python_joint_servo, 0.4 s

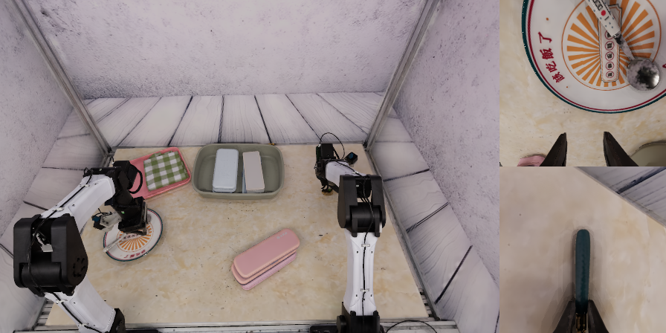R joints 0 136 98 -29 32 45, 527 -407 18, 33 -55 -77, -81 -58 6, 10. L joints 1 101 75 -67 7 -100, 307 288 101, -4 -13 -99, 98 17 -6, 33. Camera -120 -50 890, 65 0 -76, -2 -100 -1
right.servo_j([-0.007, 2.378, 1.718, -0.504, 0.559, 0.780])
right.gripper.move(0.010)
left.servo_j([0.011, 1.758, 1.305, -1.171, 0.116, -1.738])
left.gripper.move(0.033)

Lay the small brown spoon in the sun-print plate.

right.servo_j([0.097, 2.091, 1.364, -0.235, 0.447, 0.541])
right.gripper.move(0.000)
left.servo_j([-0.214, 1.835, 1.543, -1.286, 0.081, -1.742])
left.gripper.move(0.034)
